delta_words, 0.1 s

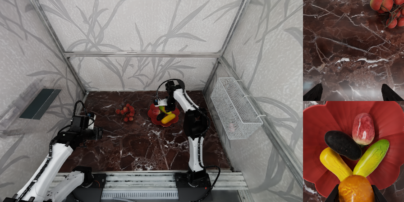R 123 764 575, -13 98 15, 3 -15 99, 43. L -344 720 364, 0 83 56, 100 1 0, 84. Camera 888, 0 76 65, 100 -1 0

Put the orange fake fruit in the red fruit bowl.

R right 48 down 20 away 33 tipaway 1 ccw 3 close 5 L right 0 open 1
